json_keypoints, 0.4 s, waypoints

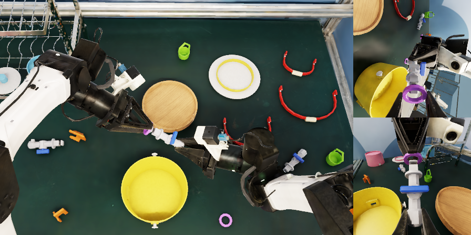R 272 -52 132, 32 93 -15, 95 -33 0, 19. L 300 35 183, -28 -82 -50, -15 -47 87, 31. Camera -4 4 866, 43 -6 -90, -3 -100 5
{"right": {"points": [233.1, -164.3, 150.6, 253.4, -45.9, 132.2, 289.9, -58.4, 132.1]}, "left": {"points": [333.6, 133.9, 242.6, 295.7, 23.4, 205.3, 303.5, 47.5, 160.9]}}

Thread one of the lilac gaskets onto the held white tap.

{"right": {"points": [233.1, -164.2, 150.4, 259.2, -47.8, 132.0, 283.8, -56.2, 131.9]}, "left": {"points": [330.9, 125.2, 236.8, 293.8, 17.8, 193.8, 299.7, 35.6, 161.0]}}
